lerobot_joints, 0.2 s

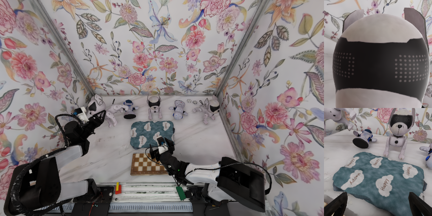R joints 63 83 21 41 36 12, 243 -36 114, 87 40 -29, 43 -90 2, 96. L joints 15 80 27 48 33 -41, 394 315 209, 95 -31 -6, -19 -71 68, 59. Camera -52 -59 796, 64 0 -77, 0 -100 0
{"right_j1.pos": 63.4, "right_j2.pos": 82.6, "right_j3.pos": 20.6, "right_j4.pos": 40.7, "right_j5.pos": 36.1, "right_j6.pos": 11.7, "right_grip.pos": 99, "left_j1.pos": 15.1, "left_j2.pos": 80.0, "left_j3.pos": 27.3, "left_j4.pos": 47.7, "left_j5.pos": 32.9, "left_j6.pos": -40.6, "left_grip.pos": 61}

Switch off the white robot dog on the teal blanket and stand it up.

{"right_j1.pos": 63.5, "right_j2.pos": 82.5, "right_j3.pos": 20.9, "right_j4.pos": 40.5, "right_j5.pos": 36.3, "right_j6.pos": 12.0, "right_grip.pos": 100, "left_j1.pos": 23.1, "left_j2.pos": 88.0, "left_j3.pos": 34.1, "left_j4.pos": 55.9, "left_j5.pos": 42.7, "left_j6.pos": -21.6, "left_grip.pos": 19}
